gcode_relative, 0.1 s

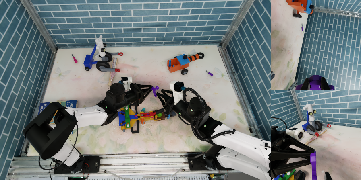R 266 -83 187, 74 65 -15, 63 -76 -18, 27. L 300 -35 174, 50 -85 -16, 20 -6 98, 17. Camera -100 31 833, 51 0 -86, -2 -100 -1

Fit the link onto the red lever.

T1 G91 G1 X2.7 Y3.0 Z-0.4 A0.1 B0.0 C0.3 S25.9
T2 G91 G1 X0.0 Y0.0 Z0.0 A0.0 B0.0 C0.0 S2.2
